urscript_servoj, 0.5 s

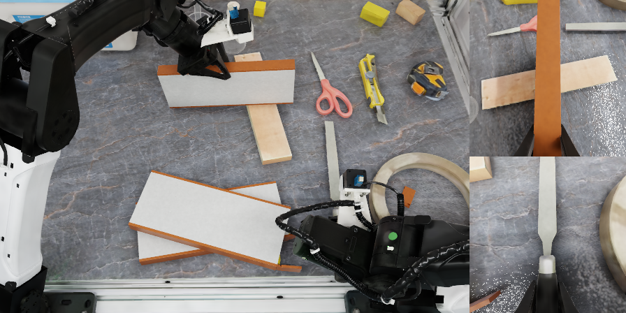R joints 69 54 16 -39 36 68, 142 -207 25, 61 -4 -79, -7 -100 0, 20. L joints -25 131 116 -54 37 59, 425 -4 115, -1 -64 -77, -100 3 -1, 22. Camera -119 -8 727, 50 -2 -87, -1 -100 2
servoj([1.2074, 0.9356, 0.2773, -0.6765, 0.6344, 1.1949]) # right
rq_move(200) # right
servoj([-0.4339, 2.2883, 2.0163, -0.9485, 0.6457, 1.0242]) # left
rq_move(196) # left

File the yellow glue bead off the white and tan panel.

servoj([1.2114, 0.9880, 0.2463, -0.5909, 0.6469, 1.2069]) # right
rq_move(158) # right
servoj([-0.4338, 2.3203, 1.9958, -0.9803, 0.6088, 1.0262]) # left
rq_move(255) # left
